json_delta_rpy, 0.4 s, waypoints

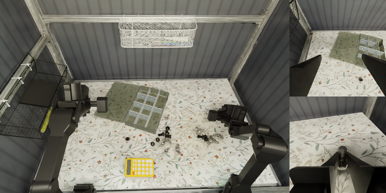R 441 -390 52, 86 -1 -52, -7 -99 -9, 13. L 349 297 292, 76 -2 -65, -2 -100 1, 86. Camera -116 66 887, 63 -1 -77, -2 -100 0

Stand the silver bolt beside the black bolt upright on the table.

{"right": {"position": {"x": 13.7, "y": -12.3, "z": -10.0}, "rotation": {"roll": -4.3, "pitch": -15.1, "yaw": 1.5}, "grip": 0.00}, "left": {"position": {"x": 0.1, "y": -0.2, "z": 0.4}, "rotation": {"roll": 0.1, "pitch": -0.1, "yaw": 0.0}}}
